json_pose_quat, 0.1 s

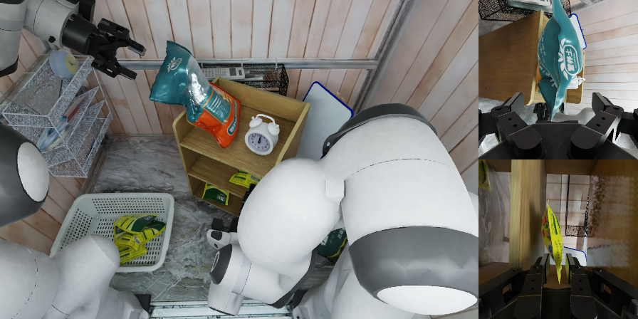R 298 -98 217, 97 -26 -1, 1 3 100, 22. L 474 192 542, -2 -84 -55, -18 -53 83, 85. Camera -120 -48 890, 63 -2 -78, -2 -100 0
{"right": {"position": [0.298, -0.098, 0.217], "rotation": [0.566, 0.556, 0.440, 0.420], "gripper": 0.022}, "left": {"position": [0.474, 0.192, 0.542], "rotation": [0.475, 0.875, -0.084, 0.036], "gripper": 0.085}}

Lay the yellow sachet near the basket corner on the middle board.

{"right": {"position": [0.291, -0.096, 0.219], "rotation": [0.567, 0.554, 0.443, 0.418], "gripper": 0.036}, "left": {"position": [0.474, 0.193, 0.542]}}
